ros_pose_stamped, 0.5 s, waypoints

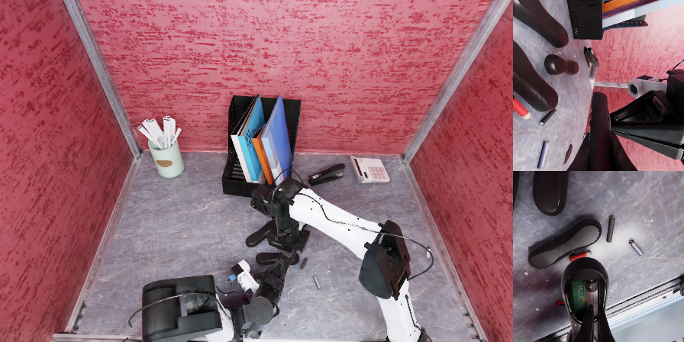R 239 -27 132, -15 -13 -98, -44 -88 18, 3. L 207 0 117, 88 -46 -11, 11 -3 99, 20. Camera -111 81 910, 65 -1 -76, -1 -100 1
right_pose: {position: {x: 0.2394, y: -0.0272, z: 0.1318}, orientation: {x: 0.967, y: -0.234, z: -0.059, w: 0.079}}
right_gripper: {position: 0.0032}
left_pose: {position: {x: 0.2070, y: 0.0005, z: 0.1175}, orientation: {x: 0.632, y: 0.394, z: 0.342, w: 0.573}}
left_gripper: {position: 0.0202}

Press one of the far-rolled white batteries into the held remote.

right_pose: {position: {x: 0.2376, y: -0.0243, z: 0.1167}, orientation: {x: 0.965, y: -0.233, z: -0.080, w: 0.089}}
right_gripper: {position: 0.0029}
left_pose: {position: {x: 0.2046, y: 0.0020, z: 0.1092}, orientation: {x: 0.645, y: 0.387, z: 0.340, w: 0.565}}
left_gripper: {position: 0.0000}
